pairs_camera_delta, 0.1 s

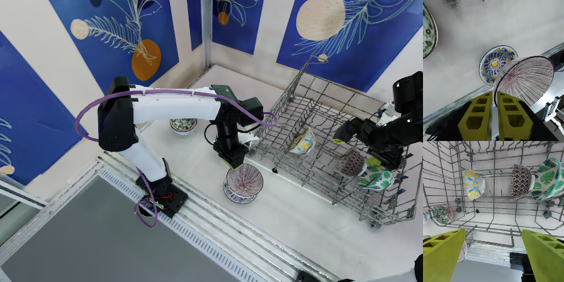R 391 25 537, -1 31 95, 79 58 -18, 87. L 70 81 637, 18 78 60, 57 42 -71, 4. Camera 708, 0 -58 -82

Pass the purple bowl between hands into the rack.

R: position x=-40 y=+12 z=-22 rotation rx=+3.0 ry=-5.5 rz=+2.1 grip=+1 | L: position x=+16 y=-20 z=-34 rotation rx=-0.9 ry=+5.9 rz=-3.7 grip=-4
